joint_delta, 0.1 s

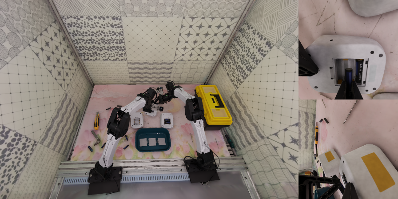R joints 12 145 121 -52 -55 1, 482 -58 63, -5 83 -56, 27 -53 -80, 0. L joints -37 133 112 -47 -1 77, 435 -12 58, 30 -21 -93, -86 36 -36, 9. Camera -110 63 902, 60 -7 -80, -9 -100 2

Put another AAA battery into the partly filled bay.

R500499487512514510500 L501493499501507499491
